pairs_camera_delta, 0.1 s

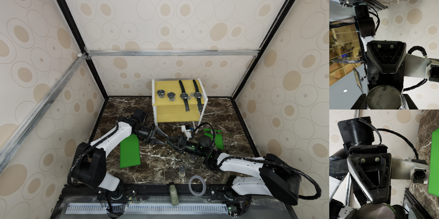R 23 165 705, -94 -24 23, 7 51 85, 54. L -1 158 703, 94 35 -2, 32 -82 48, 39. Camera 876, 1 -64 -77

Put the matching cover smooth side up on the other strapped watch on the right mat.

R: position x=-2 y=-1 z=+0 rotation rx=-0.1 ry=-0.3 rz=+0.1 grip=+1 | L: position x=+0 y=+3 z=+6 rotation rx=-0.4 ry=-1.1 rz=+0.7 grip=-4
